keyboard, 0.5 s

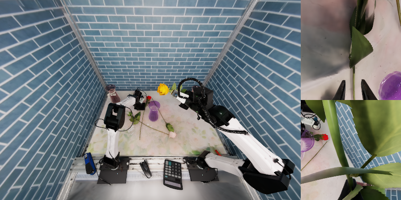R 194 424 392, -29 41 87, 48 -72 50, 3. L -69 766 511, 34 92 17, 93 -31 -19, 25. Camera 803, 1 77 64, 100 -1 0

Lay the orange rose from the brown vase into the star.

R> a34 f60 s22 k7 q11 l11 x3 L> a55 f3 s42 i3 q1 j3 z19
